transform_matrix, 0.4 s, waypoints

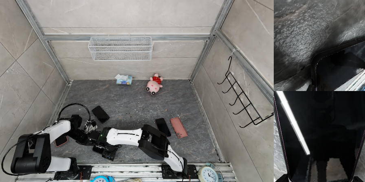R 110 85 25, -1 -2 -100, 95 -31 0, 72. L 154 222 27, -16 -52 -84, -28 -79 54, 11. Camera -117 -57 888, 64 -1 -77, -1 -100 0
right matrix: 0.313 0.950 -0.010 0.110 0.950 -0.313 -0.016 0.085 -0.018 -0.004 -1.000 0.025; gripper: 0.072
left matrix: 0.948 -0.276 -0.161 0.154 -0.319 -0.793 -0.519 0.222 0.015 0.543 -0.839 0.027; gripper: 0.011

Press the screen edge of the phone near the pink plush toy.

right matrix: 0.312 0.950 -0.020 0.109 0.949 -0.313 -0.051 0.079 -0.054 -0.003 -0.999 0.011
left matrix: 0.950 -0.253 -0.180 0.148 -0.311 -0.799 -0.514 0.224 -0.014 0.545 -0.839 0.022
